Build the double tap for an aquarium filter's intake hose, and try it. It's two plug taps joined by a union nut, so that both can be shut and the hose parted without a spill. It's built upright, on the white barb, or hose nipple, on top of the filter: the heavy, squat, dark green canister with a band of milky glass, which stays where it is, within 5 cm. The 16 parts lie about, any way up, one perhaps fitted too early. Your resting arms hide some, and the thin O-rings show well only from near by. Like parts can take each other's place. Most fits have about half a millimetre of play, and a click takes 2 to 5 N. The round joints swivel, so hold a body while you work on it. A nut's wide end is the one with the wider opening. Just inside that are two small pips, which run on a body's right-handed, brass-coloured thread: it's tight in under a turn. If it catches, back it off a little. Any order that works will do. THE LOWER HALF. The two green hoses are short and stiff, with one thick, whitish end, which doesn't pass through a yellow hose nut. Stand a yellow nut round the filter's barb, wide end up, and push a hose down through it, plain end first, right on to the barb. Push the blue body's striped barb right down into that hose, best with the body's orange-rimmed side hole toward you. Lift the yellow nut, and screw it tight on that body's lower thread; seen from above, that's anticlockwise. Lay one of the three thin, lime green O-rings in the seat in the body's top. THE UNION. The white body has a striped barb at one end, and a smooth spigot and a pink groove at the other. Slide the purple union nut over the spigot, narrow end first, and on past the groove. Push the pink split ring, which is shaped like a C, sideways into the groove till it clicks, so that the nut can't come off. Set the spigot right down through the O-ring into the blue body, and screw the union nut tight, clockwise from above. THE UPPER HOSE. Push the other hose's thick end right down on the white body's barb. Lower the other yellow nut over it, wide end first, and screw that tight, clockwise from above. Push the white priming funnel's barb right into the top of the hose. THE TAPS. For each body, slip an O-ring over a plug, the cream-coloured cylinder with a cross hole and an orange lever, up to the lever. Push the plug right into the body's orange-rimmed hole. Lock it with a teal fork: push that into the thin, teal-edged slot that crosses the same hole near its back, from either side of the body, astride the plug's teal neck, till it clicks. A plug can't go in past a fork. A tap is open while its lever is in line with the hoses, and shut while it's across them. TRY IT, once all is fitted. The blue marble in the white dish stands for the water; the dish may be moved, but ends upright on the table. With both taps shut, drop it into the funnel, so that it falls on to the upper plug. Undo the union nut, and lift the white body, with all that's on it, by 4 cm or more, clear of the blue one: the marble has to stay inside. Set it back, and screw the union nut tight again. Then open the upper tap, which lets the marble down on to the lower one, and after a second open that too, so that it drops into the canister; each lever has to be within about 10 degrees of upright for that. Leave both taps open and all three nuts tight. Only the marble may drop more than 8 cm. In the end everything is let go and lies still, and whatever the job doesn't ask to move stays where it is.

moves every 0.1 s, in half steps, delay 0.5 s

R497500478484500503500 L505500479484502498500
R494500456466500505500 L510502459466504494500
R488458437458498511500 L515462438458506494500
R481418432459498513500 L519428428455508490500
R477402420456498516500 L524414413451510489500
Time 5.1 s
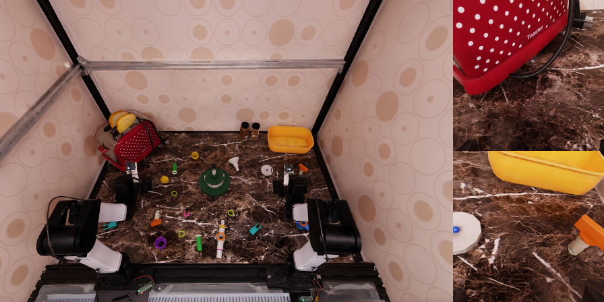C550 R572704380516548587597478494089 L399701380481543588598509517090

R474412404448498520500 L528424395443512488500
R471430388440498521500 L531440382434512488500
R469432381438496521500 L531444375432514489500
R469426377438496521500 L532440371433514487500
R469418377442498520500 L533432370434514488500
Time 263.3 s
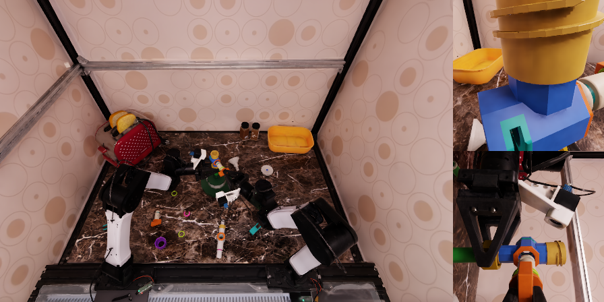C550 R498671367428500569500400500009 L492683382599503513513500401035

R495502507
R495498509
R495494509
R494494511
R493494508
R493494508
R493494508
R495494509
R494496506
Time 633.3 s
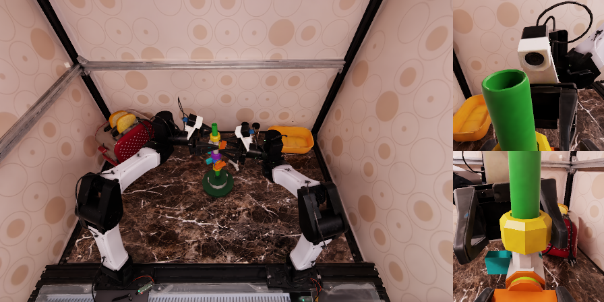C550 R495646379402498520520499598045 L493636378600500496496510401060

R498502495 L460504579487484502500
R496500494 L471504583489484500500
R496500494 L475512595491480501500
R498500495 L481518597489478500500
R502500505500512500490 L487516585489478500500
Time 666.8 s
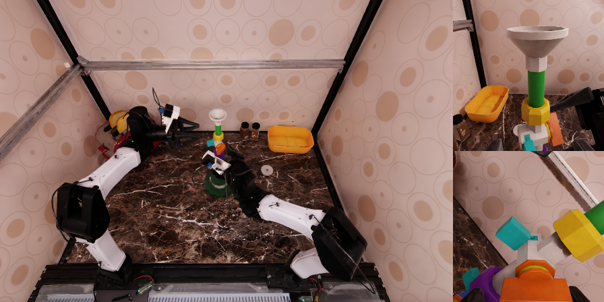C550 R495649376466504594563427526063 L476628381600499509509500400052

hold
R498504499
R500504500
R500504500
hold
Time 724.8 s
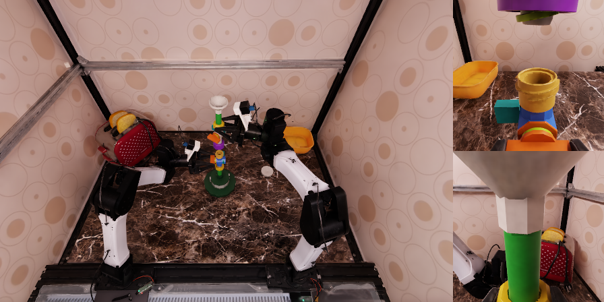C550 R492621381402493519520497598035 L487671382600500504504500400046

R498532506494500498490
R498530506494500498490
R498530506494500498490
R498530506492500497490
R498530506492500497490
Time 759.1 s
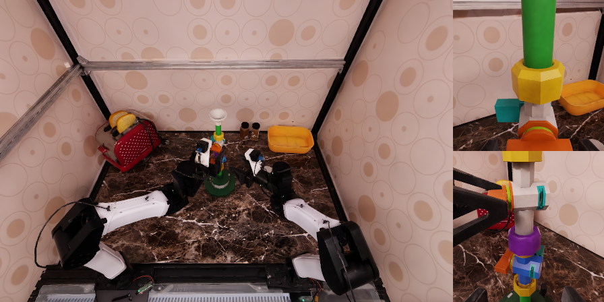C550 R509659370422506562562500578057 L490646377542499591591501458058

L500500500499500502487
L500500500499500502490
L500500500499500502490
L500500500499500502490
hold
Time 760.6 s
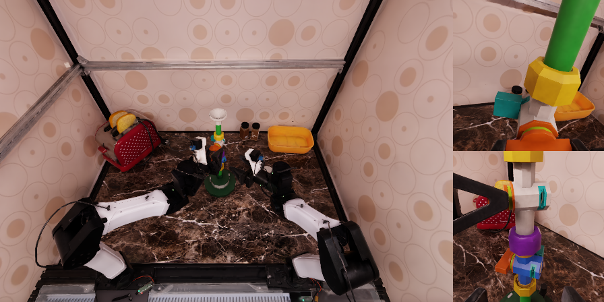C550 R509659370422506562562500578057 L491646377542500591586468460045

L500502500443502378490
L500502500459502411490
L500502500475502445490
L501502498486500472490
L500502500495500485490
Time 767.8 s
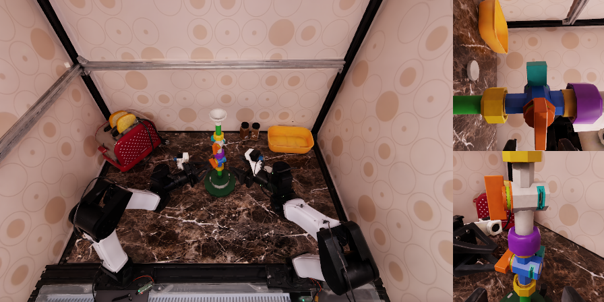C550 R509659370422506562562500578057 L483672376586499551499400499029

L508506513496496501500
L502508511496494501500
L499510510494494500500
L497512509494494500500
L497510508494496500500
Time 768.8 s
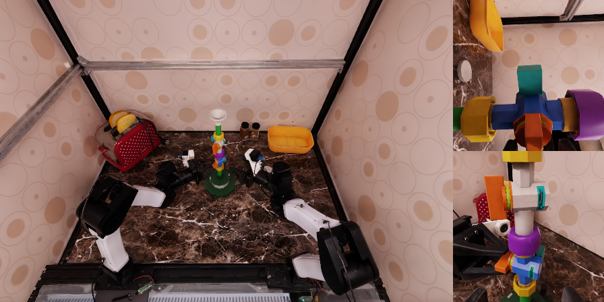C550 R509659370422506562562500578057 L488671378587497550498400497029

L500504500
hold
hold
hold
L501500498500500500471
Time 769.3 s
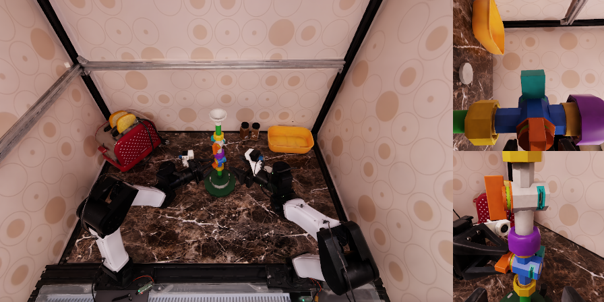C550 R509659370422506562562500578057 L487671378586498551498400499029

L500500500500500500471
L500500500500500500490
L501500498500502500492
L501500498500502500492
L501500498500500500492
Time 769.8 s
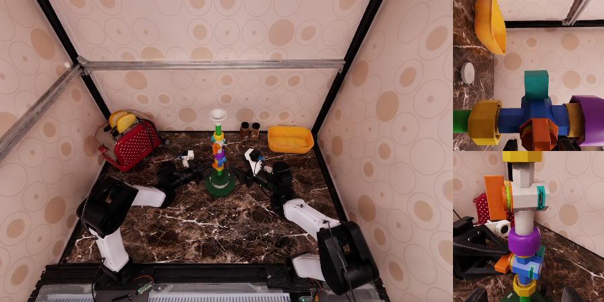C550 R509659370422506562562500578057 L487672379586498551498400499020

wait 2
L501500498531500519492
L501500498563498537492
L500500500590496553492
L500500500605494562492
L500500500612494567492
L500500500618494569492
L500500500619494571492
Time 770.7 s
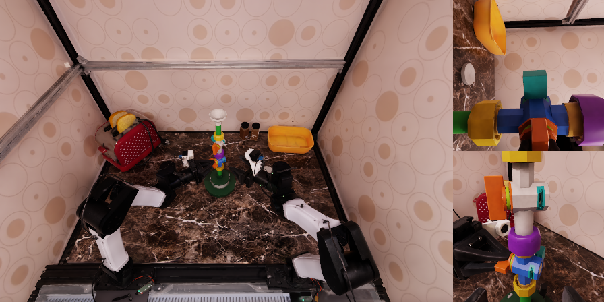C550 R509659370422506562562500578057 L487671378586498551501400494009

L500500500619494571492
L500500500619492571492
L499500502619492571492
L499500502588494552492
L499500502556496534492
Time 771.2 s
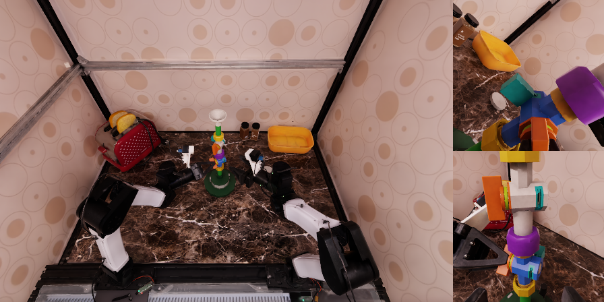C550 R509659370422506562562500578057 L487671378586498551533426441009

L499500502529498519492
L499500502516498510492
L500500500509498505492
L500500500505498504492
hold
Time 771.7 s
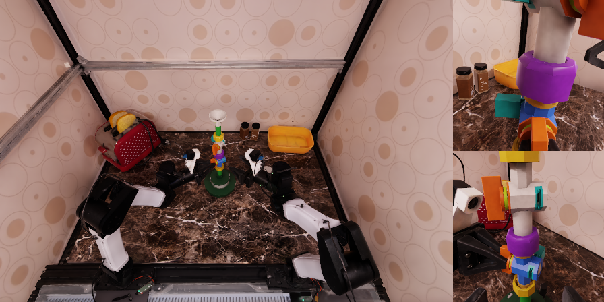C550 R509659370422506562562500578057 L487671378586497550550490414009

hold
hold
hold
hold
hold
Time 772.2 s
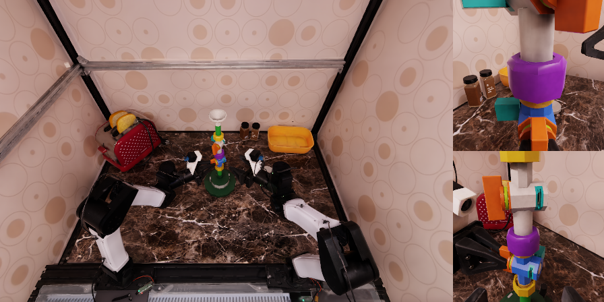C550 R509659370422506562562500578057 L487671378586497551551502414009

hold
L500500500494500498492
L500500500491500495492
L500500500491500495528
L500500500492502497528
L501500498496502499521
L497494501
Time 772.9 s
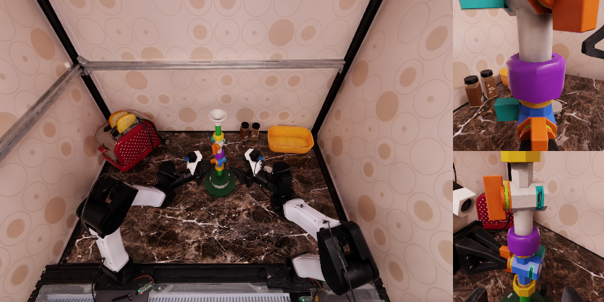C550 R509659370422506562562500578057 L487671379586497551551502414009

L497488501
L497488501
L497488501
L498488499
L479486482506504496500
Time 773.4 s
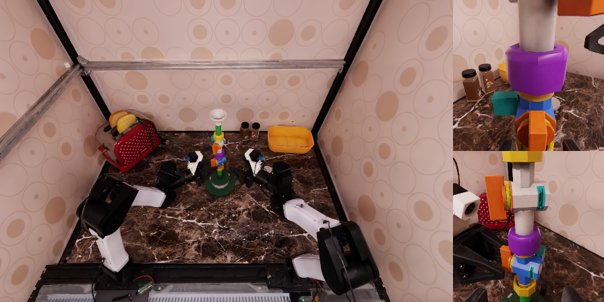C550 R509659370422506562562500578057 L488673378586500551551499414036

L458484464508508496500
L436490452505506498500
L432494453504504499500
L445496457
L458502464
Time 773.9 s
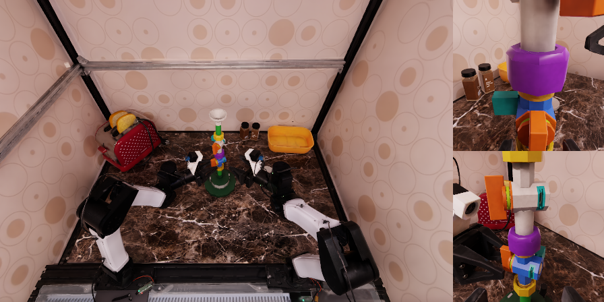C550 R509659370422506562562500578057 L488673378586500551551498414036

L464508468
L469510474497502501500
L474508478
L477508481
L478510484
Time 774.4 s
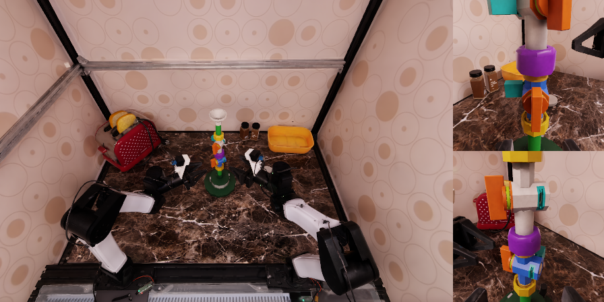C550 R509659370422506562562500578057 L476671372586497551551499414036

L478512484497500501500
L479510482
L481508483
L486506487
L491508488
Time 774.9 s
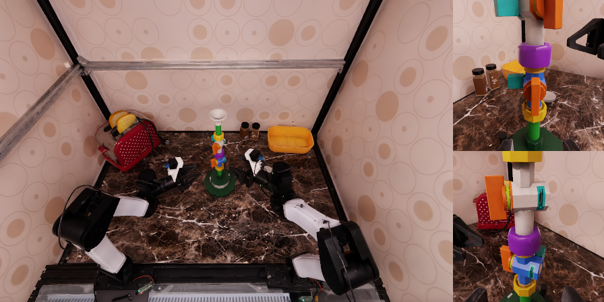C550 R509659370422506562562500578057 L472671370586497551551499414036

L495508490
L495510490
L495510490
L495510490
L494508492
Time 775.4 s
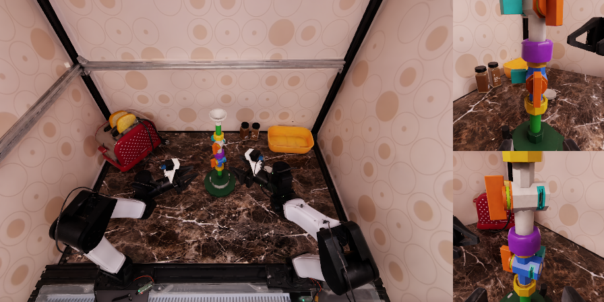C550 R509659370422506562562500578057 L469671369586497551551499414036

L497502497
hold
hold
hold
hold
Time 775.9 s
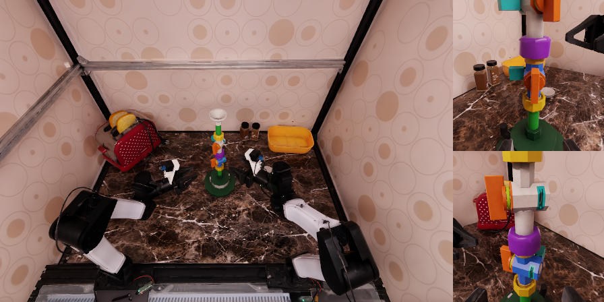C550 R509659370422506562562500578057 L468672368586498551551498414036

hold
hold
hold
hold
hold
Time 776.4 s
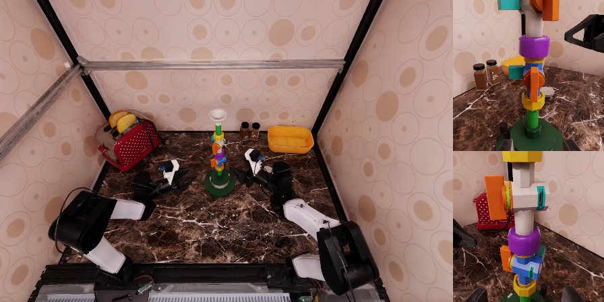C550 R509659370422506562562500578057 L468672367586498550550498414036

hold
hold
hold
hold
hold
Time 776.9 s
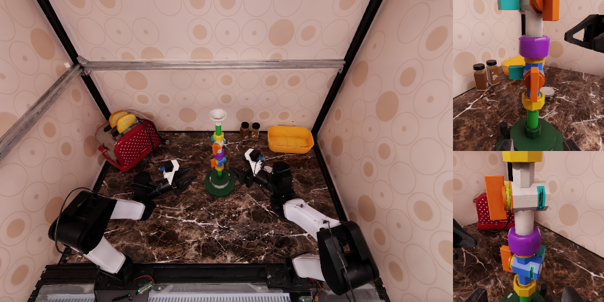C550 R509659370422506562562500578057 L468672367586498550550498414036

done
